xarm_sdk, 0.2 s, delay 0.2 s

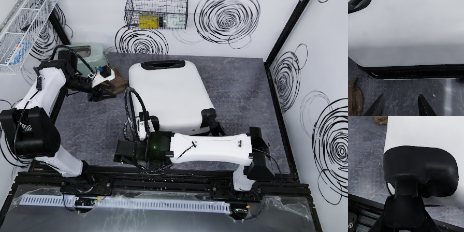R 120 48 222, 63 19 -75, 27 -96 -2, 42. L 327 214 224, 22 -76 -61, -97 -26 -3, 43. Camera -176 -43 894, 51 0 -86, 3 -100 2
right.set_servo_cartesian([119.7, 47.6, 221.9, -178.3, -41.1, 14.4])
right.set_gripper_position(391)
left.set_servo_cartesian([327.1, 213.7, 224.4, -177.5, -52.0, -77.0])
left.set_gripper_position(399)

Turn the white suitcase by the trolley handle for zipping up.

right.set_servo_cartesian([127.8, 71.6, 226.3, -168.7, -47.9, 3.7])
right.set_gripper_position(333)
left.set_servo_cartesian([367.4, 191.5, 250.8, -181.7, -51.4, -72.0])
left.set_gripper_position(406)
